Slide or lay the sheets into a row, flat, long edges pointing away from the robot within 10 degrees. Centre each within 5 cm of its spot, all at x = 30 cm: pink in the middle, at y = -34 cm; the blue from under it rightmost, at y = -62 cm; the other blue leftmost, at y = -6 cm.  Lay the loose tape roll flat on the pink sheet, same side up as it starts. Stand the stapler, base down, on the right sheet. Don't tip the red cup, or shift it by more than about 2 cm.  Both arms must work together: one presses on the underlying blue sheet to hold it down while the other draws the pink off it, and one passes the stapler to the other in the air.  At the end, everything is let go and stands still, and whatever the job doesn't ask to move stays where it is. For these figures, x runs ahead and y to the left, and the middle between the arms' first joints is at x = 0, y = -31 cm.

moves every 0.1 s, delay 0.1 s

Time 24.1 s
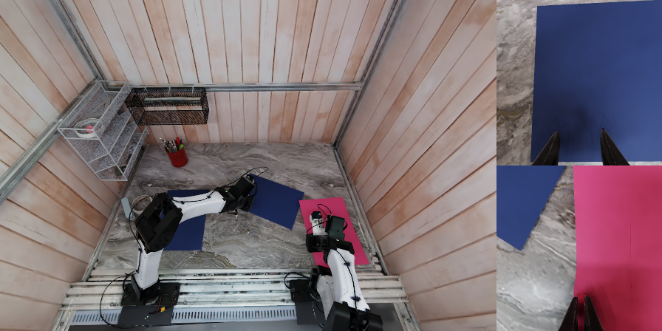C550 R562717333485587547599515503008 L496714380524583549590500457040

R524493514506507489492 L503498504
R524493514506507489492 L502499503
R524493514506507489492 L501500502
R524493514506507489492
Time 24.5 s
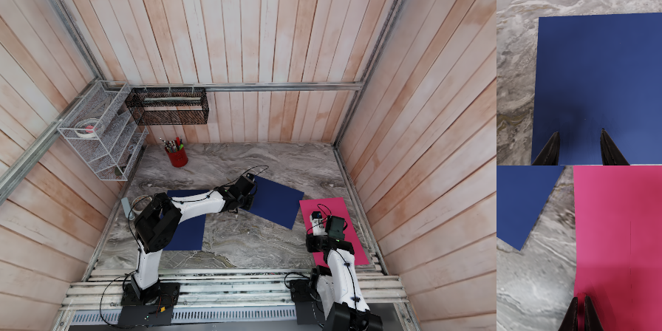C550 R562717333485587547599515502008 L497712381526582551590499457040

R524493514506507489492
R523493514506507489492
R523493514506507489492
R523493514506507489492 L500502500
R523493514506507489492
R523493514506507489492
R523493514506507489492 L500502500
R523493514506507489492 L499503499
R500500500500500500492 L500500500
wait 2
